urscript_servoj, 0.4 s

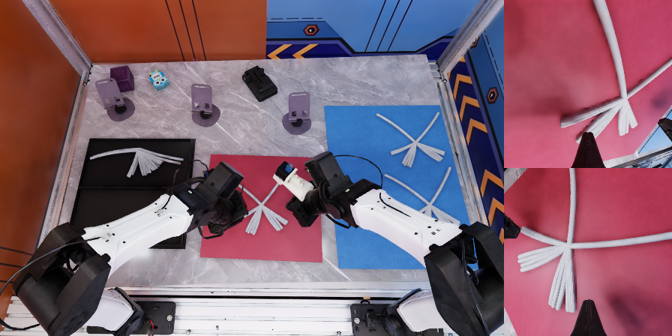R joints 31 94 48 -19 -20 -11, 263 -72 46, 14 51 -85, 76 -61 -24, 0. L joints -40 95 51 -27 11 -67, 238 57 44, 13 -37 -92, 39 -83 39, 0. Camera 18 4 863, 40 3 -92, 1 -100 -2
servoj([0.5423, 1.6449, 0.8306, -0.3401, -0.3540, -0.1905]) # right
rq_move(255) # right
servoj([-0.6959, 1.6503, 0.8975, -0.4672, 0.1922, -1.1716]) # left
rq_move(255) # left

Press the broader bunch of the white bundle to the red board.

servoj([0.5372, 1.6463, 0.8243, -0.3162, -0.3737, -0.1968]) # right
servoj([-0.6982, 1.6521, 0.9023, -0.4422, 0.2021, -1.1576]) # left
